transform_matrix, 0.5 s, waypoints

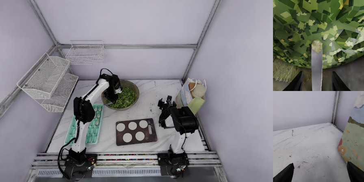R 412 -328 83, 92 -33 -19, -33 -94 2, 93. L 395 131 109, -5 4 -100, -66 -75 0, 46. Camera -131 -60 876, 64 -1 -77, -1 -100 0
right matrix: 0.189 -0.331 0.924 0.412 -0.041 -0.943 -0.330 -0.328 0.981 0.024 -0.192 0.083; gripper: 0.093
left matrix: 0.753 -0.656 -0.046 0.395 -0.655 -0.755 0.039 0.131 -0.060 0.001 -0.998 0.109; gripper: 0.046

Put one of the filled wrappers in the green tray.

right matrix: 0.188 -0.332 0.924 0.412 -0.041 -0.943 -0.330 -0.328 0.981 0.024 -0.191 0.083
left matrix: 0.727 -0.686 0.039 0.333 -0.685 -0.728 -0.036 0.108 0.053 0.000 -0.999 0.170; gripper: 0.056
